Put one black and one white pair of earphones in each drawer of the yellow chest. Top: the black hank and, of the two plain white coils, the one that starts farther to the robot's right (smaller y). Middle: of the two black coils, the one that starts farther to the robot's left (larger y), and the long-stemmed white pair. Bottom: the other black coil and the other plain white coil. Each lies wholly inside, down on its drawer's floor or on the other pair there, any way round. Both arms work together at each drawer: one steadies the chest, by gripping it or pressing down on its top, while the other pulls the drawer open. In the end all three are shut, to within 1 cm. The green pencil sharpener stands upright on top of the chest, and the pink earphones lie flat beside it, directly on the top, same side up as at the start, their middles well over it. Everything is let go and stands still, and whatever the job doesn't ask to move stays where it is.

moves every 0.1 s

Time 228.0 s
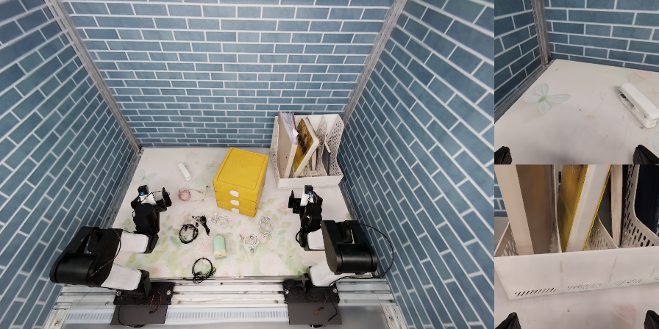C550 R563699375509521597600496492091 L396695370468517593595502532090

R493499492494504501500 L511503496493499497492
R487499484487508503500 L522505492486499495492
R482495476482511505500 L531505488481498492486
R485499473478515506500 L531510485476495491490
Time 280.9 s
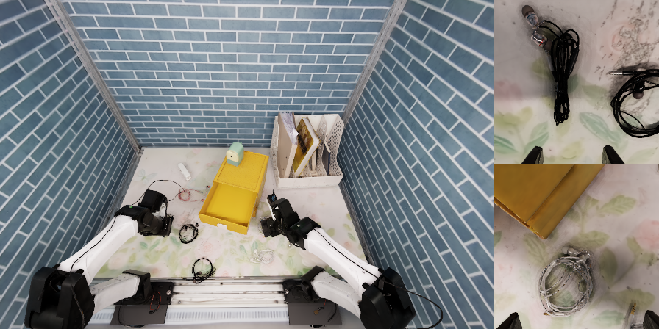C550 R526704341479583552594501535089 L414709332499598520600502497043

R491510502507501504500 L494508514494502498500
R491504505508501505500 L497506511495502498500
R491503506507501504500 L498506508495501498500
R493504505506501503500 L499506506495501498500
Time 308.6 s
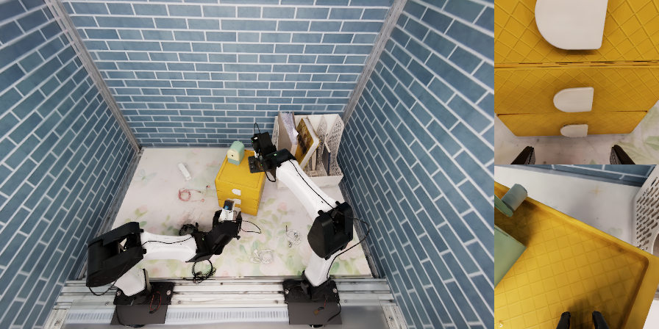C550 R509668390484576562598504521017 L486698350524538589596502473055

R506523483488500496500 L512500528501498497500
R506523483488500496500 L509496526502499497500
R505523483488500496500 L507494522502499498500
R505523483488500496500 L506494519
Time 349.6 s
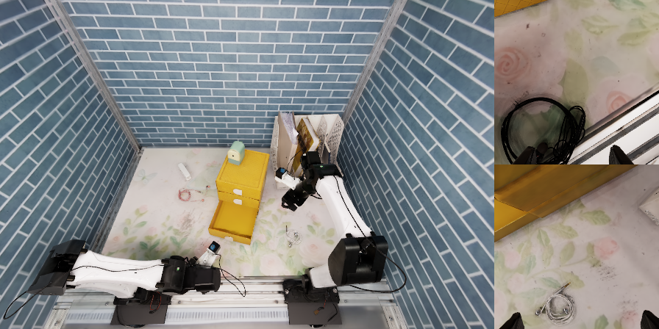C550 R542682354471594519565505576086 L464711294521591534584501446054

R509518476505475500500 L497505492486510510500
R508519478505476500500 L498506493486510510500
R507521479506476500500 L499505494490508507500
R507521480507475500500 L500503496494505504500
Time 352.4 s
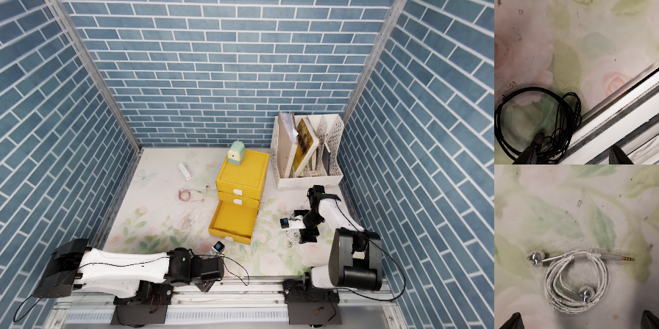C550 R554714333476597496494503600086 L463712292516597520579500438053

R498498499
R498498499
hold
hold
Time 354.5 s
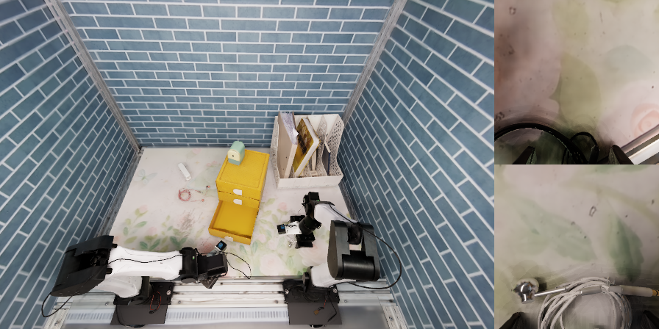C550 R552724332475597495491503600086 L464724297512597520581502441053

R503513500498500499460 L495511495499501500460
R503512497497500499460 L493511496499500502466
R504512498498500499460 L491511495499500503475
R504512497498500499460 L491511495499500503475
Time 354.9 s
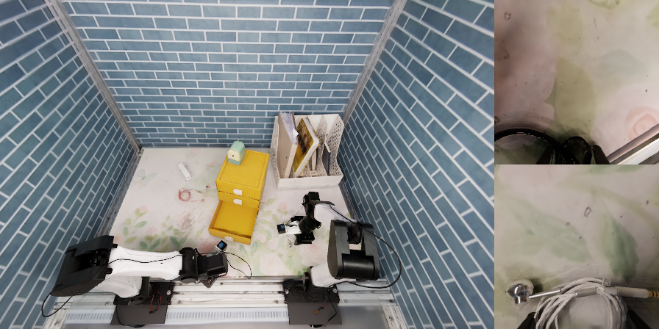C550 R552724332475597496491502600064 L465724297514597520581500441026

R504512497498500499460 L491511495499500503475
R503502497 L491501495
R503492497 L491491495
R503478497 L492476495
R504463499 L495462496
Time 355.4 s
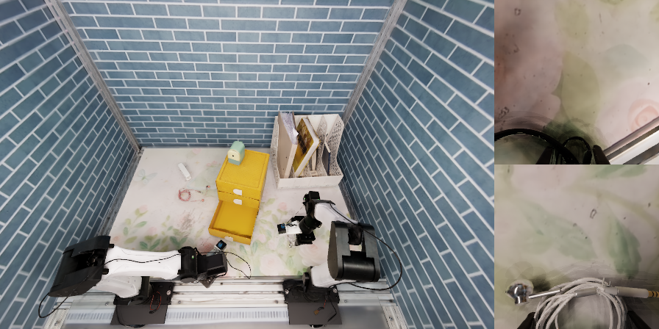C550 R552721332474597495491503600064 L464720297513597520581501441026

R504469501 L497468497
R504483497 L493483496
R503498492495500499490 L488499495499501504490
R503501494496500499490 L490502495499501503490
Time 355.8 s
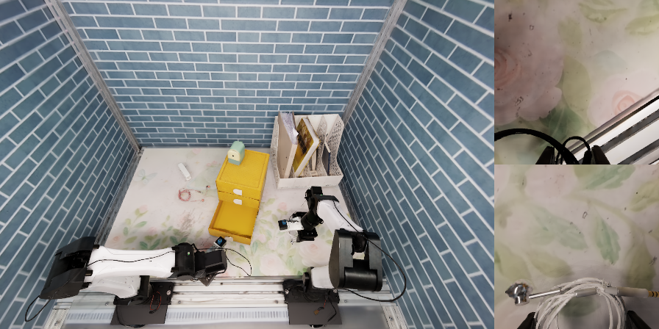C550 R552715332474597495491502600064 L464714297514597520581501441026

R503501498 L494501496
R504501500 L496501496
R503501501 L496501496
R503501501 L497502497
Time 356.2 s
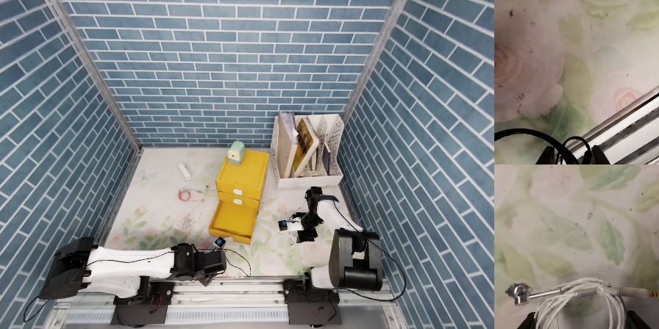C550 R552715331474596494491504600064 L464713296513597520581501441026

R503501501 L497502498
R503501501 L498501499
R502500501 L500501499
hold
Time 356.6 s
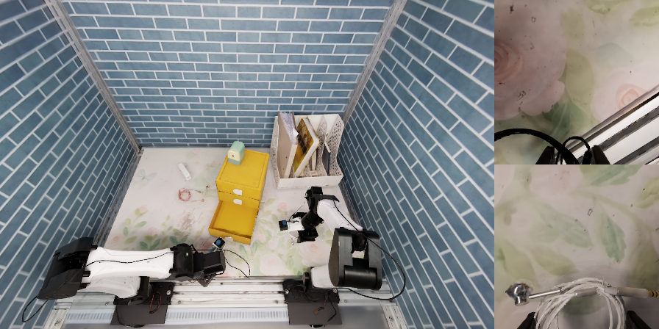C550 R553715332475597494491504599064 L463714296513597520580501440026

hold
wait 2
L507491510499502498490
L514481519498505497490
L518475524497507495490
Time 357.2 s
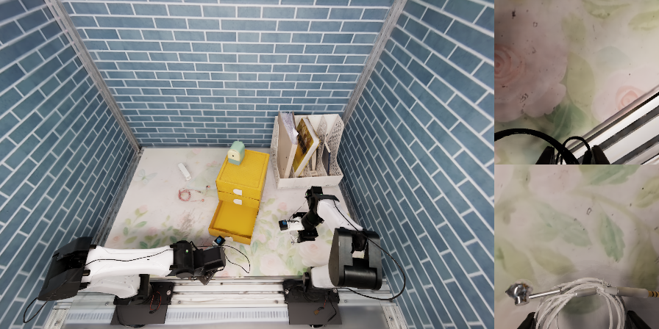C550 R553715332475597494491504600064 L464711298515597518580499440026

L524470528498510494490
L523472526498512494490
L524472527498514494490
L517480519498512496490
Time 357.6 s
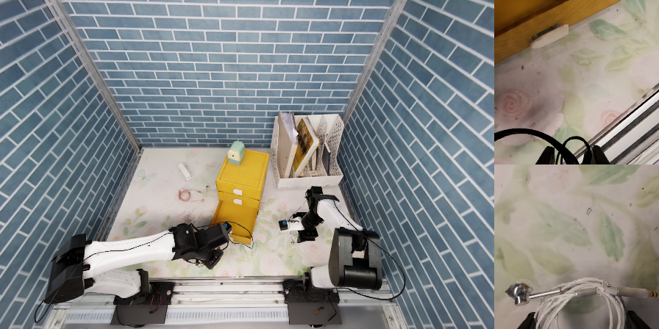C550 R553715332475597494491504600064 L471702307523596515575492434026

L519479519499512494490
L521479520499513493490
L527474527500514490490
L523479522500511492490
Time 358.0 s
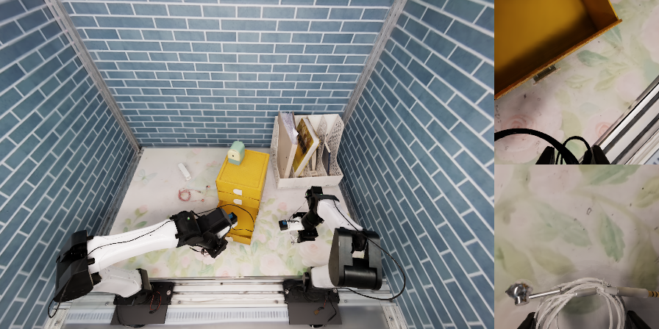C550 R553715332475597494491504600064 L476696314530595512568487428026

L525481522501513491490
L527482524501514490490
L532479532501515488490
L527483525502512490490
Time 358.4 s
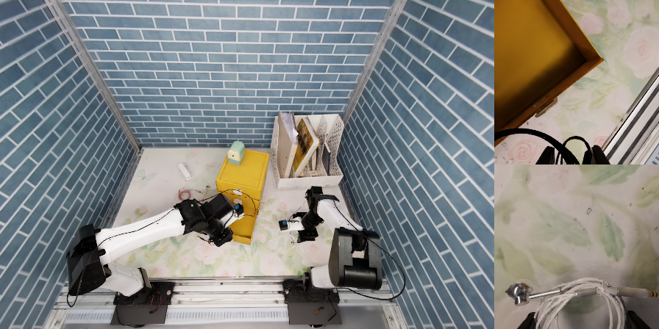C550 R553715332475597494491504600064 L482692321538592508560482422026

L529486526502513490490
L531488529502514489490
L535488537503515488490
L533492537503516488490
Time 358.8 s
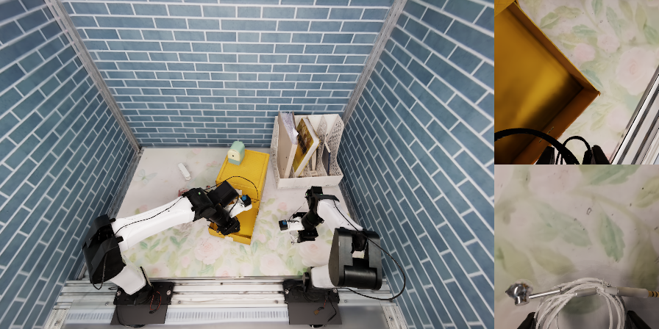C550 R553715332475597494491504600064 L489690329545589503550478416026

L530495532503518488490
L523499522502515490490
L516502514502511492490
L511504508502508493490
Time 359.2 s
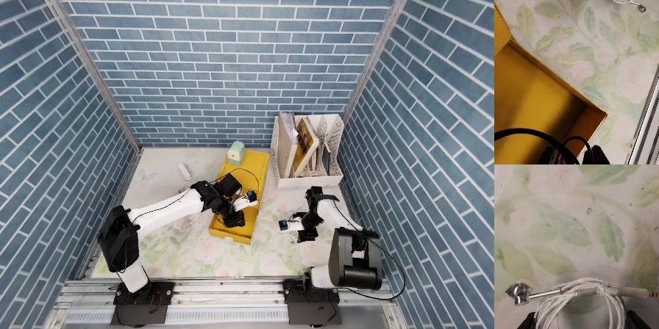C550 R553715332475597494491504600064 L494692334549587497539475411026

L510505507503505494490
L508518508502503495490
L506530508501502496490
L507538508501502497490
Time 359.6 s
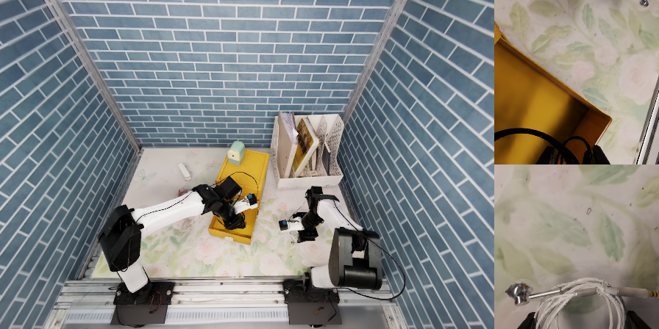C550 R553715332475597494491504600064 L494698334550586496536475410026

L508540510502502496490
L509533511503501495490
L509525511503501494490
L510513512503501494490
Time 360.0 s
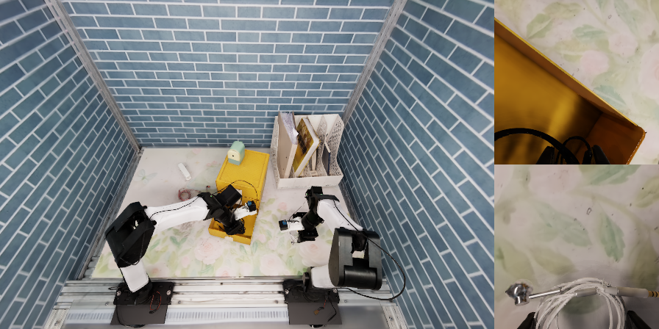C550 R553715332475597494491504600064 L494709334549587496536475410026

L510505512503501494490
L508501510503501495517
L506501508502501496517
L504502507501501497515
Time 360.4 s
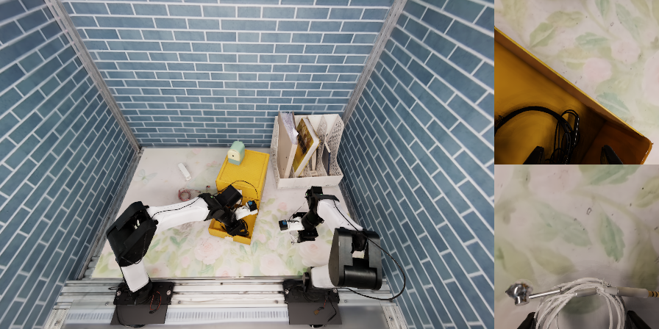C550 R553715332475597494491504600064 L495710335551586497536476410041

L504501507501501497500
L503502506
L502501504
L502489501
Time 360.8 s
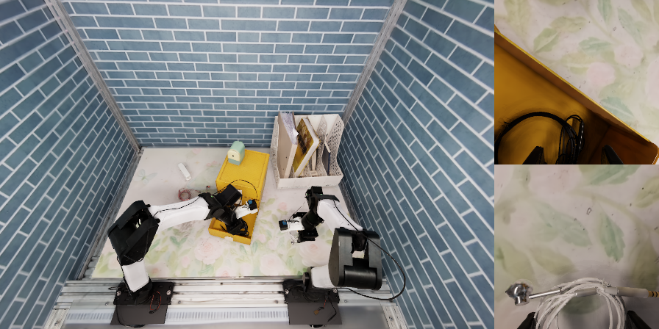C550 R553715332475597494491504600064 L496710336553585498535476409042

L501477500
L501463500
L501450500
L499450499
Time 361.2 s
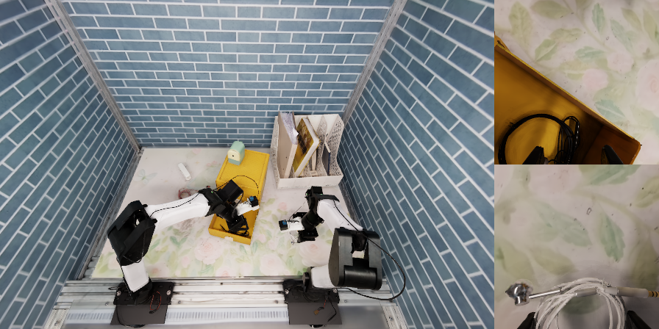C550 R553715332475597494491504600064 L497703337553585498534476409042

L496449496501498499500
L494452494502496498500
L492463489505489496506
L491471486508483494506
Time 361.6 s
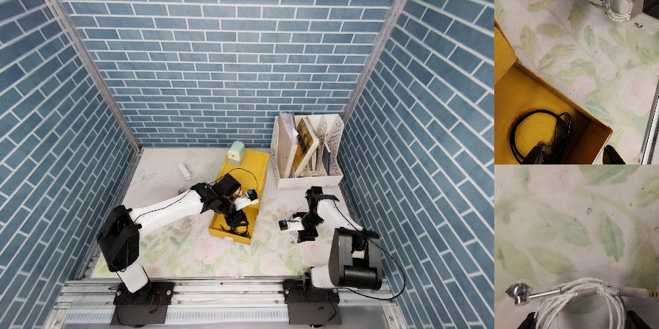C550 R553715332475597494491504600064 L496692336556583502537477410046

L488481482511479493507
L491486482513477491500
L492489486515474490506
L492490489517472489500
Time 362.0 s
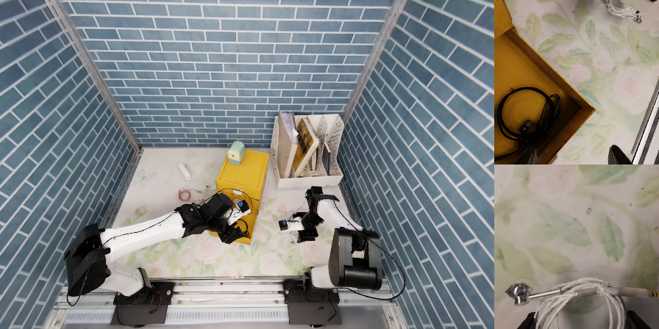C550 R553715332475597494491504600064 L491693326558579519551484415053

R487494500501494498490 L493491492517472488506
R473487500502487497490 L492492494517471488500
R474486500502488497490 L494489502514475489500
R473481501504488496490 L493490503514476489500
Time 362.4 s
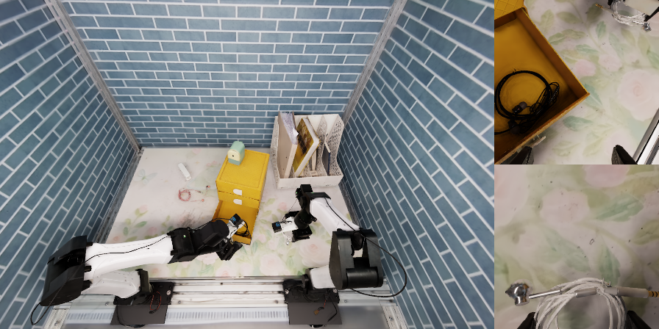C550 R546713332477597492478503597064 L488696319556573539564490424058

R472479500504487495490 L491492501515475489500
R473480500504488495490 L490493499513478491500
R472479500504487495490 L489495497513477490500
R472479500504487494490 L487496499515475489500
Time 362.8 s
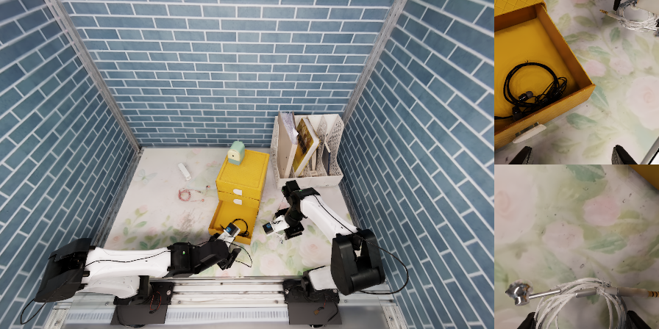C550 R536707332482598492462500593064 L486700314552566554574495433058

R474480500503488495490 L486497499514477490500
R472482500503487495490 L485501497514476491500
R471484499502486494490 L484504498514474491500
R473487499502487494490 L484505497513477492500
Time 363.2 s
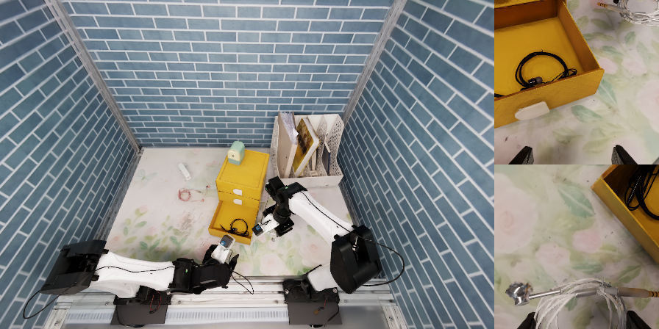C550 R525701332486599493446498584064 L484705309545559567584499445058

R470487502502486495490 L480508496514477492500
R469488504502486494490 L479508495515476491500
R471490504502486495490 L480507494515478492500
R469493506503485495490 L478508495515478493500
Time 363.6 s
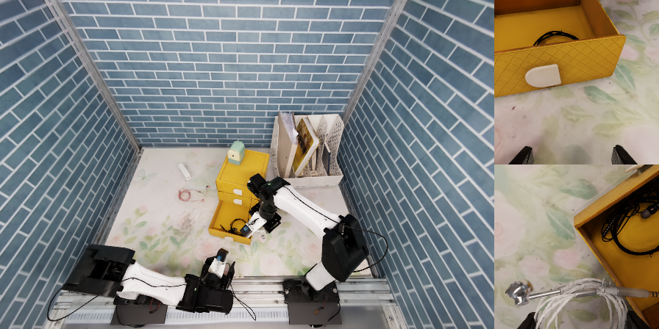C550 R514697334490599493434499575064 L480713305534552579591503459058

R469495507503484495490 L480503495516479492500
R469496508503484495490 L483500495515482492500
R467499511503483495490 L485494499513487494500
R466501513504482494490 L487486505511491495500
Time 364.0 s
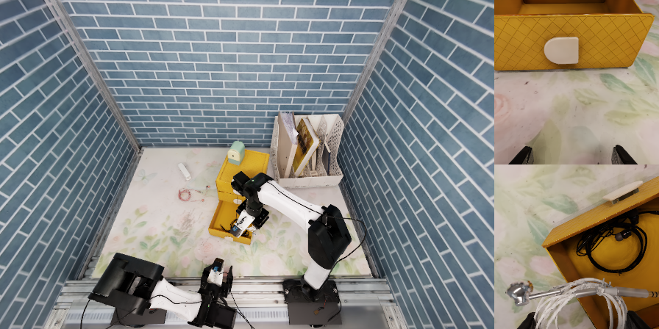C550 R502696337495600494423500563064 L477718302523545586597501474058

R470502512504483495490 L491482506510495496500
R470505513504481495490 L495483504509498498500
R470506514505478494490 L496485504509499499500
R473508515506476494490 L497485503509500500500
